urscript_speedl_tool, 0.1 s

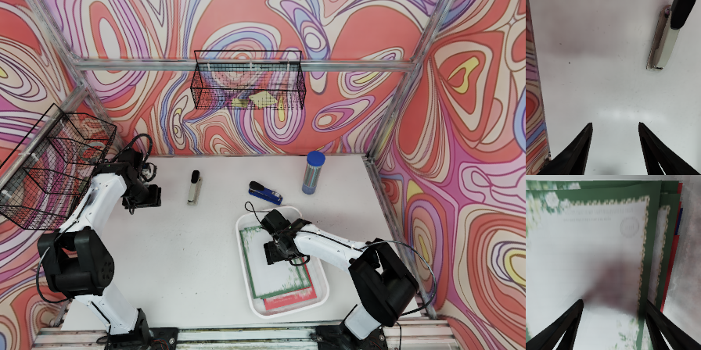R 69 847 345, -7 98 19, 97 2 24, 80. L -386 740 480, -3 97 24, 99 1 10, 61. Camera 883, 0 77 64, 100 0 0

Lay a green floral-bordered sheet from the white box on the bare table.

speedl(in_tool([0.006, 0.001, -0.028, -0.76, 0.02, -0.11]), a=5) # right
rq_move(36) # right
speedl(in_tool([0.000, 0.000, 0.000, 0.00, 0.00, 0.00]), a=5) # left
rq_move(88) # left
